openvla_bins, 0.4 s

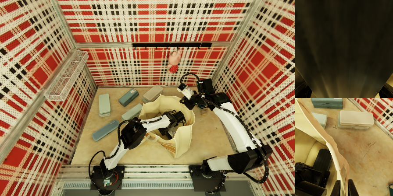R 219 17 753, -45 7 89, 66 -64 38, 9. L 149 230 915, 5 40 92, -83 52 -18, 88. Camera 886, -1 -63 -77

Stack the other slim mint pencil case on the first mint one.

128 128 128 128 128 128 0 129 127 128 129 128 129 241
